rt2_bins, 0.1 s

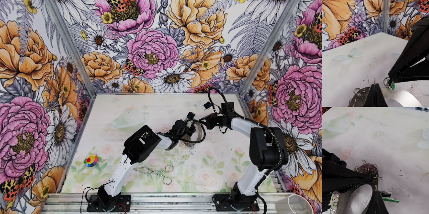R 419 -189 97, 44 66 -61, 68 -69 -26, 1. L 427 -148 81, 70 -69 -19, -71 -71 0, 2. Camera -138 58 886, 65 0 -76, 0 -100 0

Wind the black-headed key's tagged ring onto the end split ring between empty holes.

0 128 128 128 128 128 128 255 128 128 128 128 128 128 255
